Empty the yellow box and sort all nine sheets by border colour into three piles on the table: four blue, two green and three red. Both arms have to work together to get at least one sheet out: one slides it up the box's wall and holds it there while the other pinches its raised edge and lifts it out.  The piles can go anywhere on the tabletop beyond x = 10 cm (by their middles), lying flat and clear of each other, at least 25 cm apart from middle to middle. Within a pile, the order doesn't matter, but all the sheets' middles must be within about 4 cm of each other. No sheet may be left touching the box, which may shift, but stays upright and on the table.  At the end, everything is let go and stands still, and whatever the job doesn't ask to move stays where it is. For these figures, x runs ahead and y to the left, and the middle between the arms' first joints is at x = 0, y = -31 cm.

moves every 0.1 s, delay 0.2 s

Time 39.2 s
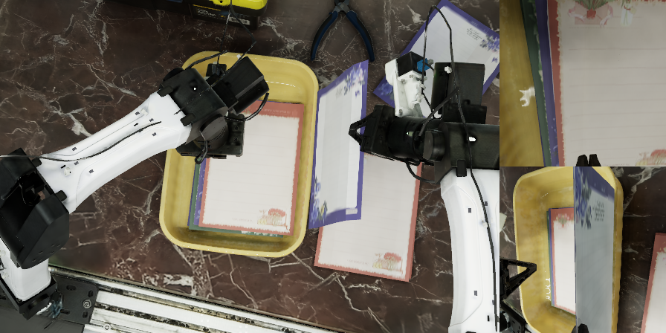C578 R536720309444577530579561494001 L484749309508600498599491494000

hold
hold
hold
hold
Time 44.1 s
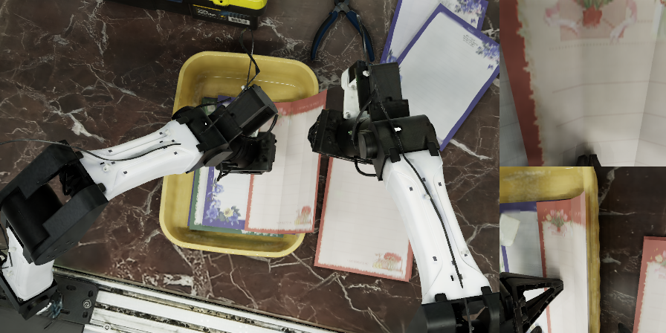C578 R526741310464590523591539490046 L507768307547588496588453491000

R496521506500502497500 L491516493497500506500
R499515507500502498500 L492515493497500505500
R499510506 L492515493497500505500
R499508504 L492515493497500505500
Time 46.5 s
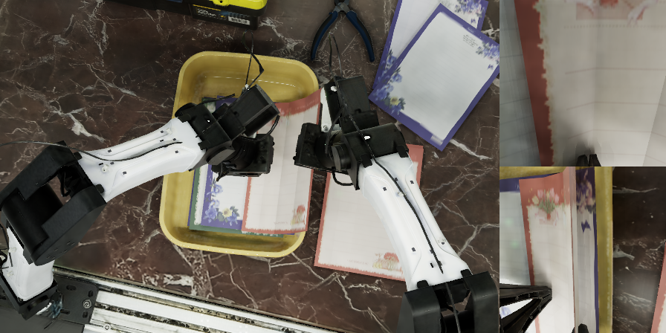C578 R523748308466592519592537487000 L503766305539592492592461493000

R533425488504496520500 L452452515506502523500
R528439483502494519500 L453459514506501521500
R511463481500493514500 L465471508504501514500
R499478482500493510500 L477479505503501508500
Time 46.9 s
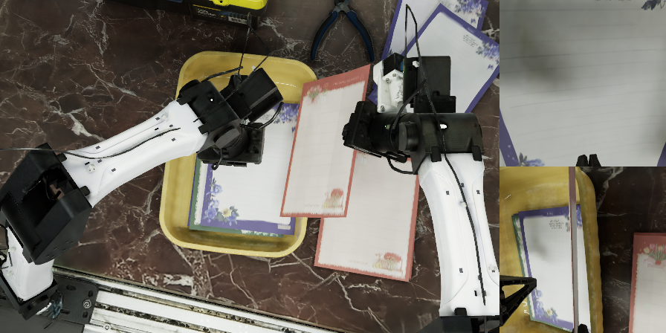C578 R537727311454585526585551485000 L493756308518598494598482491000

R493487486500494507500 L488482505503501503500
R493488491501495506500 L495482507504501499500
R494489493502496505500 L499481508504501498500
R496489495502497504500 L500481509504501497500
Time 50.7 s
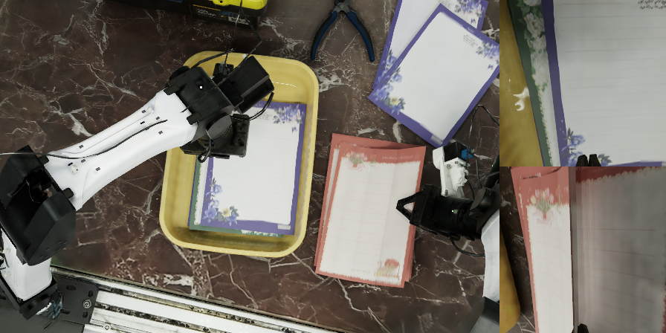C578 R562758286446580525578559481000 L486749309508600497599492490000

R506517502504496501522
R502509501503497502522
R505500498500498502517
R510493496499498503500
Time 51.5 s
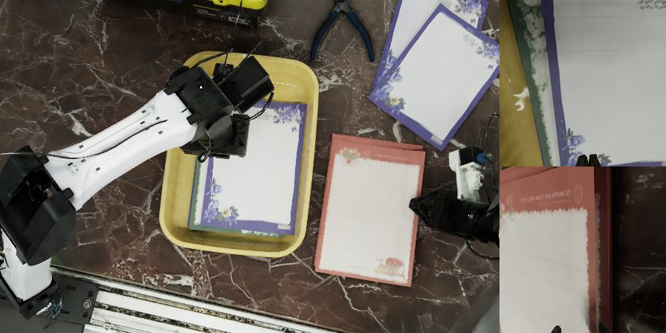C578 R571763288447580530580558486023 L486749309508600497599492490000

R501479512494495486500
R506492522491494481500
R516507531489494475500
R524518537488494471500
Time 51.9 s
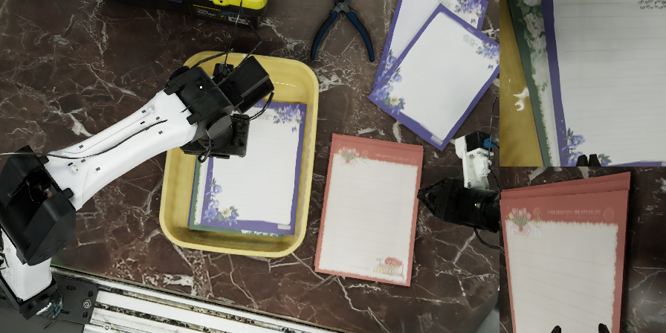C578 R572753291455584529586550490023 L486749309508600497599492490000

R529524537488495469500
R531524536490495468500
R528518530492496473500
R524514524494497477500
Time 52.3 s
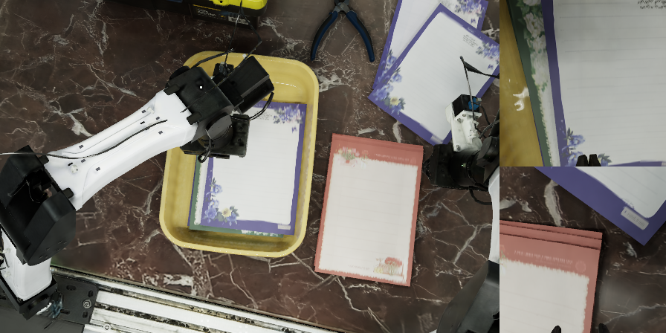C578 R577756304477596518597524496023 L486749309508600497599492490000

R517510514495499485500
R510507506496500491500
R506505503497500495500
R503504502498500497500
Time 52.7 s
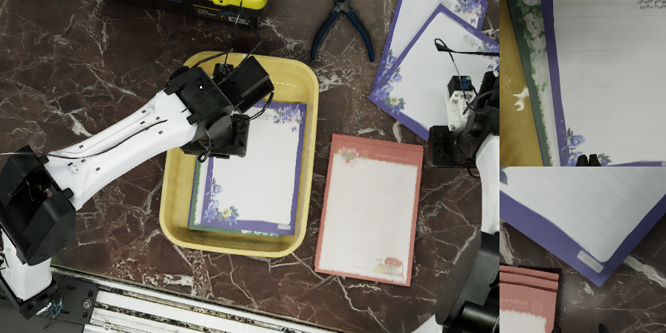C578 R583760310496599514600504499023 L486749309508600497599492490000

R501504503498500498500
R500504502
R500504502
R499503501
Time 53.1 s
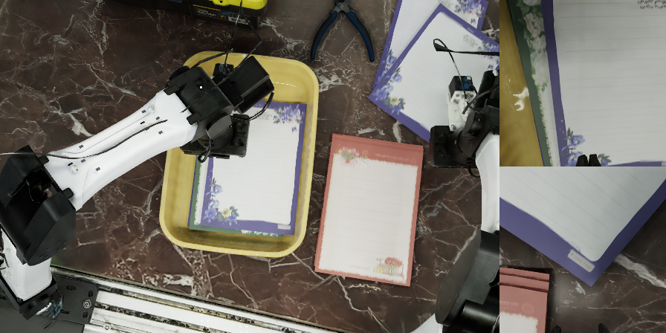C578 R584760310499599513600502499023 L486749309508600497599492490000

hold
hold
hold
hold
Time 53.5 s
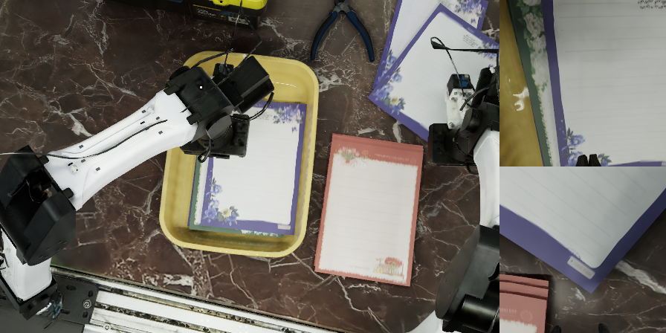C578 R584761311499599512600501499023 L486749309508600497599492490000

hold
R502506498499497500500
R505511498500493500500
R508519497500490500500
R510525496500488500500
R508527494500490500500
R505525495500493501500
R502521497501495501500
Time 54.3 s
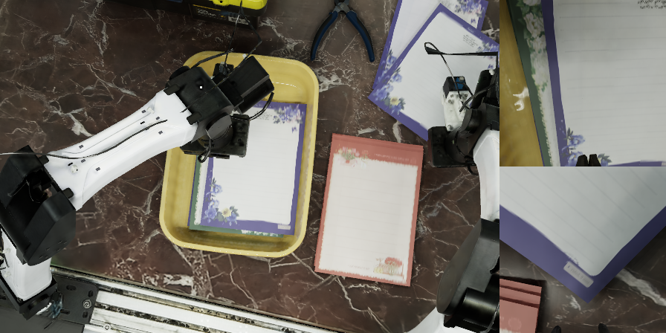C578 R585765311499599511600500507023 L486749309508600497599492490000

R501519499501497501500
R501515498
R501511497
R500509501
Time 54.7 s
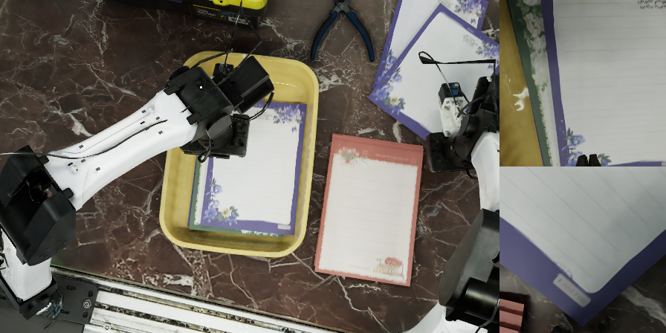C578 R586770311499599511599500510023 L486749309508600497599492490000

R500509506
R502508511
R504508514
R506509514
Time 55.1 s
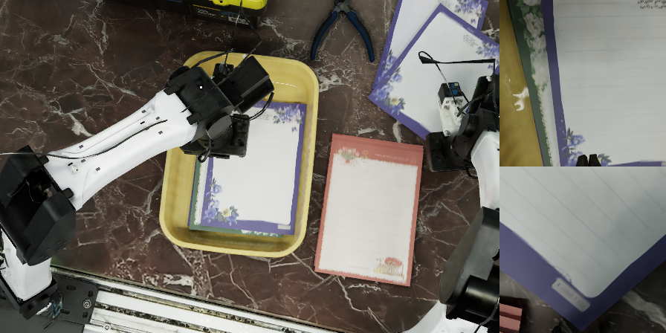C578 R586770312499599511599500510023 L486749309508600497599492490000

R507509512
R508509511
R509509511
R509509510
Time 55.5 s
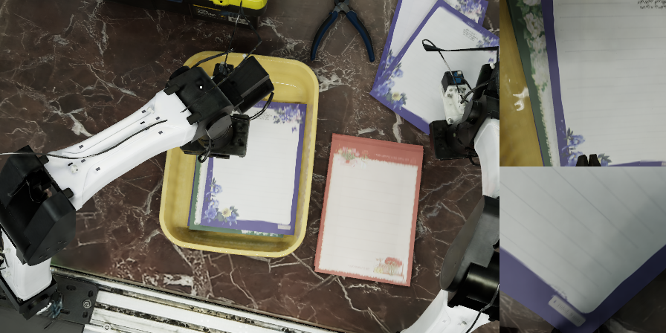C578 R588770317499599512599500510023 L486749309508600497599492490000

R510509510
R511510509
R511510509
R511510508
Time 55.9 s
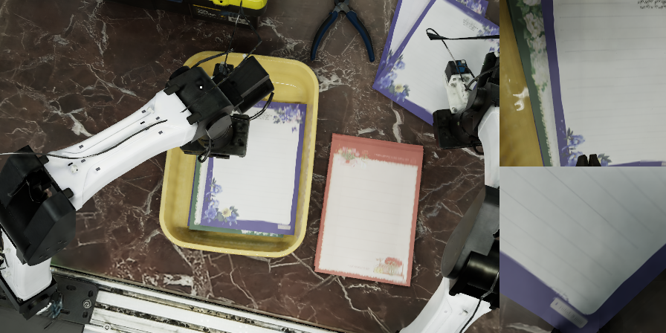C578 R589770322499599512599500511023 L486749309508600497599492490000

R511510508
R508510503
R506510499
R505500491
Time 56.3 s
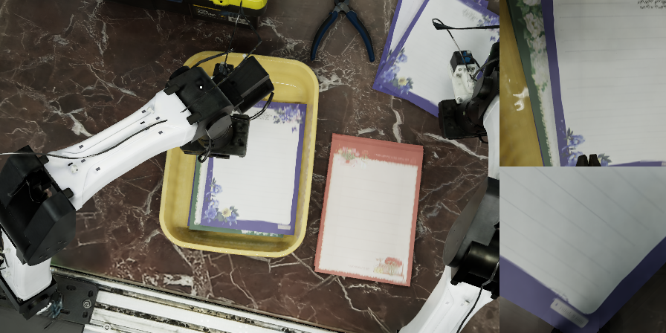C578 R592770326499599512599500511023 L486749309508600497599492490000

R505489487
R506470483
R506450478
R501429477502500501500
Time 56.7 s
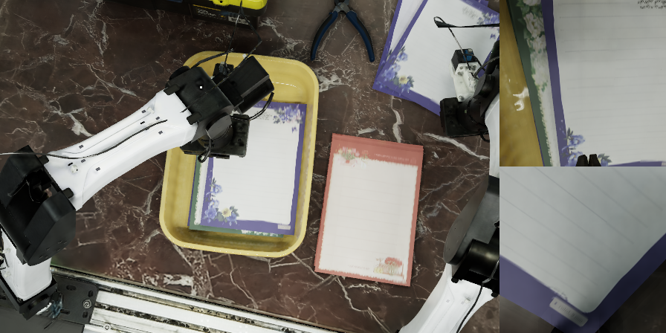C578 R592770326498599511599501511023 L486749309508600497599492490000

R496414480505500501500
R473425480506502504523
R452444478506504508523
R429471477506506513512
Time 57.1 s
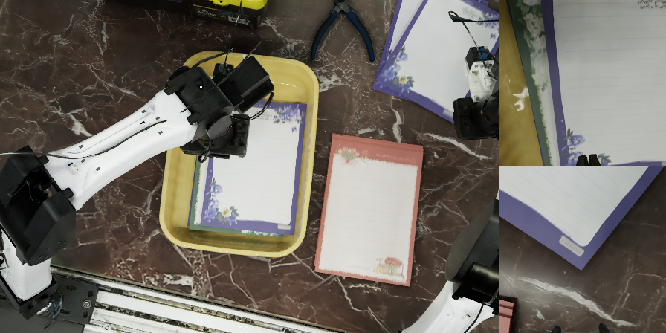C578 R593753321498599512600500510029 L486749309508600497599492490000

R414489480506508516500
R411496486509510517500
R415495493512513516500
R418491498514514516500
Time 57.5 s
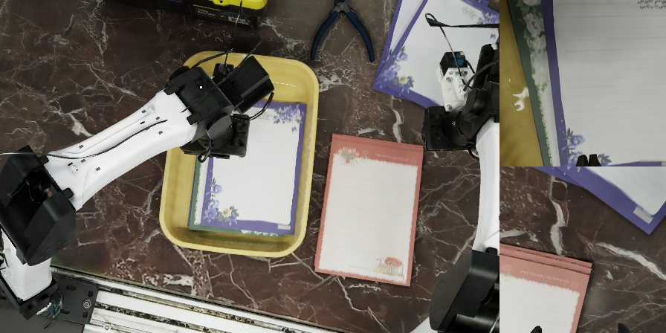C578 R572744313491598515599508507046 L486749309508600497599492490000

R418489501515515516500
R421489502515515517500
R424490502515516517500
R439490503513514515500
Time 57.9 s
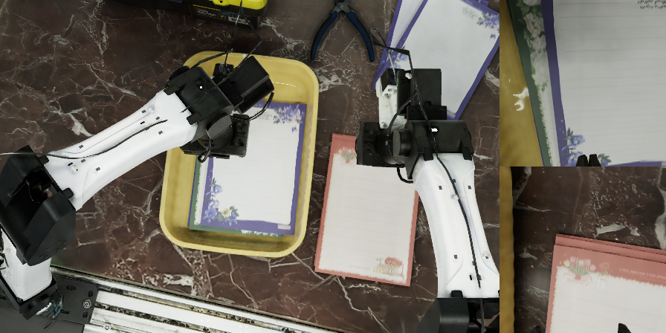C578 R545744309481595524598519500046 L486749309508600497599492490000

R452489506512513513500
R475489510510511509500
R491490509508509506500
R500491508506506503500
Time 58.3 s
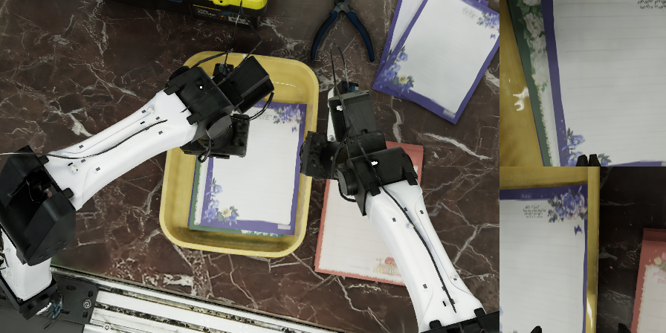C578 R524744307472591532595531493046 L486749309508600497599492490000

R502492505506504502500
R502492504505502501500
R502493503505501501500
R502493503504501501500
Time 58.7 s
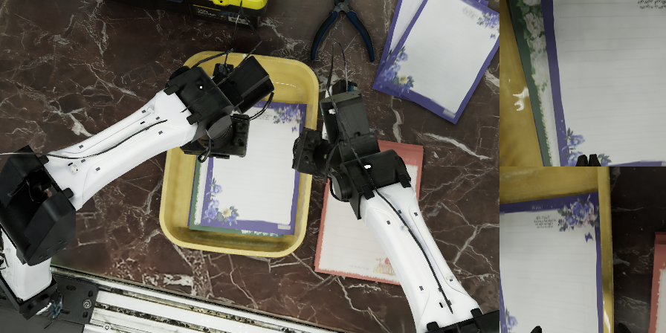C578 R522744308472589536593534488046 L486749309508600497599492490000

R502496502503500500500
R502499501
hold
hold
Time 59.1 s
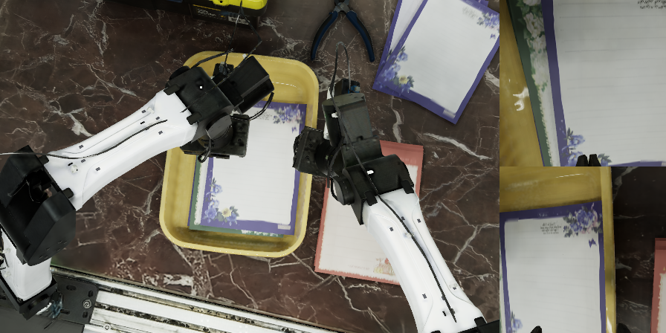C578 R522742309471587540593535489046 L486749309508600497599492490000

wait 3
L502508500
L503516501
L506532500
L509545501
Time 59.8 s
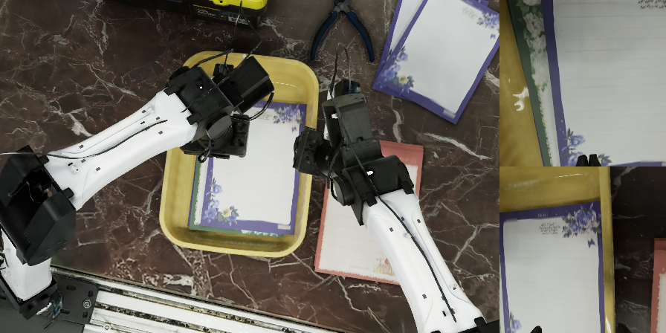C578 R522742309472587540593535489046 L486750309508600497599492490000

L509552501
L509554501
L508547501
L508540502
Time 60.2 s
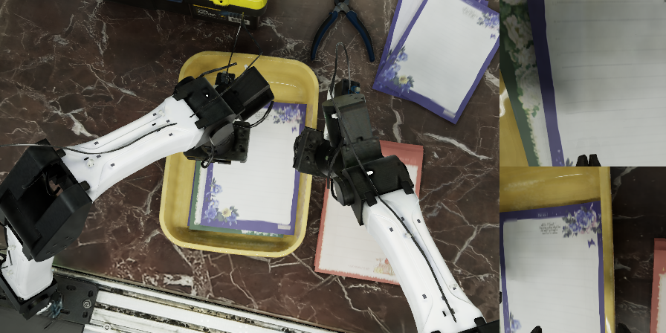C578 R522742309472587540593535489046 L486761309507600496599492490000

L507527502
L504522500
L501522498
L499521497
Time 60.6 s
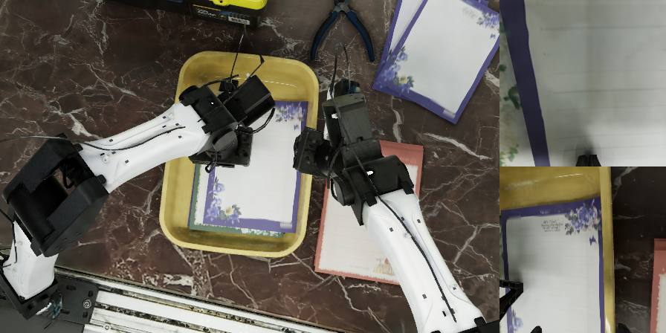C578 R522742309472587540593535490046 L488768310510600498599490490000

R497507495 L503521493498500500500
R495515490 L507521488498500497500
R494521486 L514521487497500492500
R490521487 L521521487496500489500
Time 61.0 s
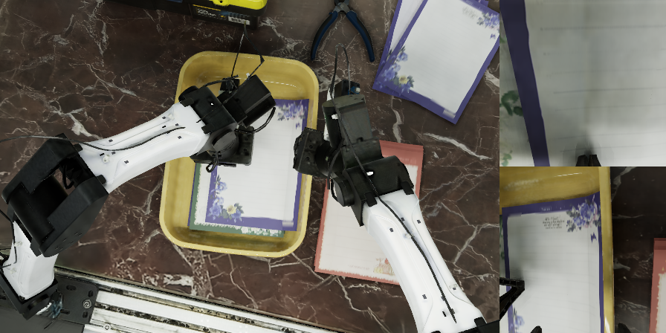C578 R523743308472587539593535489046 L489768310511599499599488490000

R491511495502502502500 L526521486495501487500
R494502502503502502500 L528521485494501486500
R496497506503503502500 L526521484494501486500
R497496505502502502500 L524521484493501487500
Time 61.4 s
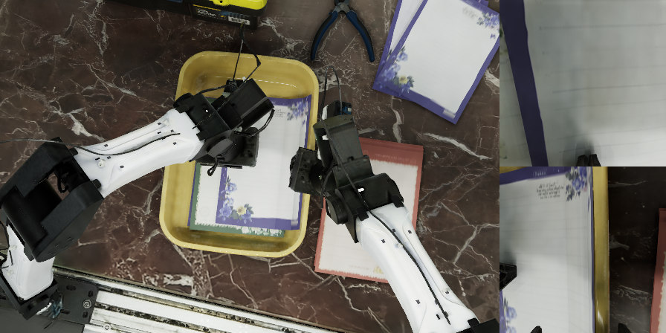C578 R521750302472589537594533490046 L495768310525597500596476490000

R497498503 L519521484493501490500
R497498503 L515521485494501492500
R497499502 L508522486495501497500
R498499501 L502522488495501501500
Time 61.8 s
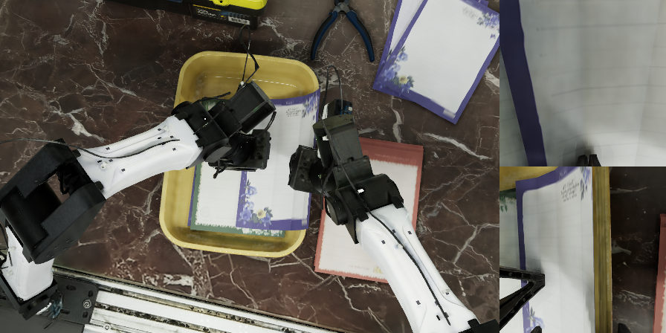C578 R521750303472588539593534489046 L503768308542591498590458490000

R498499501 L497522489495500504500
L495522490496500505500
L494522491496500505500
L494522491496500505500
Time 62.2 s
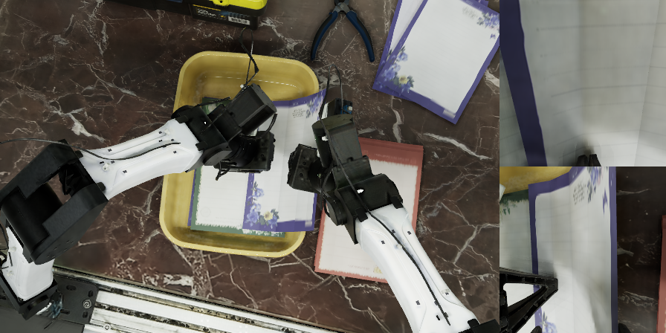C578 R521749304472587540593535489046 L506768307546589497588454490000

L493522491496500505500
L492522491496500506500
L491522491496500506500
L491522491496500507500
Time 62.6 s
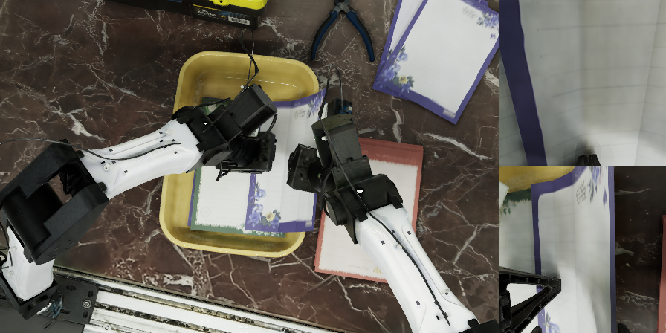C578 R521749304472587540593535489046 L507768307548588496587452490000

L490522491496500507500
R500501500500500500460 L490521491496500507500
R500502501500500500460 L490522491496500507500
R500503501500500500475 L490522491496500507500
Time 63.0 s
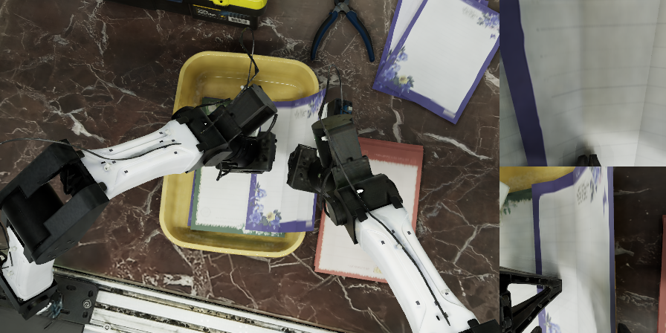C578 R521749304472587540593535489036 L507768307548588496587452490000

R500504501 L490521491496500507500
R500505501 L490517491496500507500
R500506500 L490512491496500507500
R503498500500500501500 L490500491496500507500
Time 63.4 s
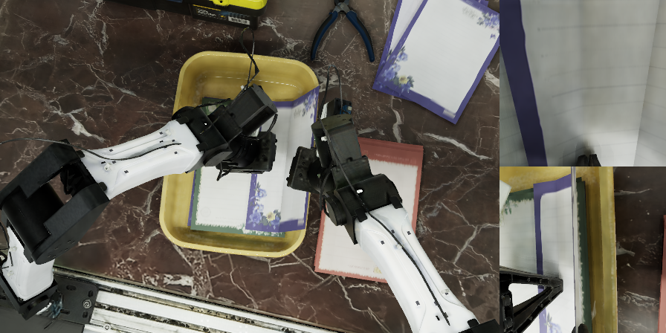C578 R520749304472587540593535489001 L507768307548587496587452490000

R506490500500500503500 L491487492497500507500
R515471499501500507500 L483468496498499509500
R521452497501500510500 L477450502502498509500
R532435496503499515500 L464439510506497508540
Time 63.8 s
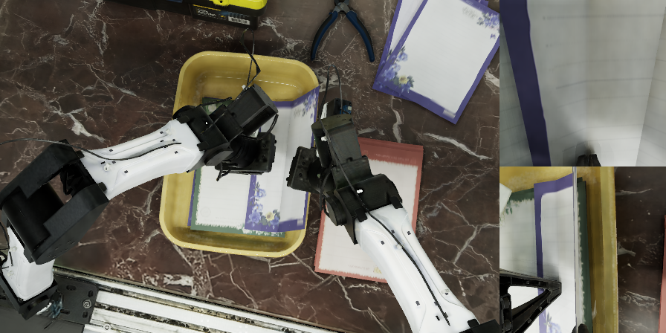C578 R521749304471587539593536489000 L506768306545589494589455491000

R535429492502497518500 L455433517510497506540
R534444486500495518500 L441445519511497504532
R528458482497493517500 L431459519511497504507
R511480480496492512500 L427475513510498503500
